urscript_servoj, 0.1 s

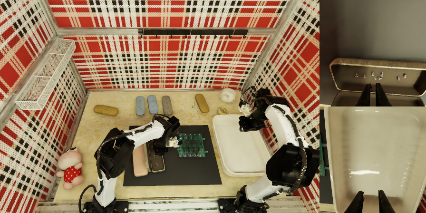R joints -12 92 86 -74 -2 -17, 314 -361 174, 16 2 -99, 9 -100 0, 20. L joints -44 112 83 -63 -5 34, 259 66 56, 1 8 -100, -98 -18 -3, 9. Camera -128 80 895, 64 -3 -77, -2 -100 1
servoj([-0.2176, 1.6124, 1.4928, -1.2992, -0.0434, -0.3050]) # right
rq_move(201) # right
servoj([-0.7756, 1.9537, 1.4422, -1.1004, -0.0799, 0.5997]) # left
rq_move(229) # left

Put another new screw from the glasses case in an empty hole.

rq_move(200) # right
servoj([-0.7653, 1.9600, 1.4585, -1.1355, -0.0621, 0.6481]) # left
rq_move(231) # left
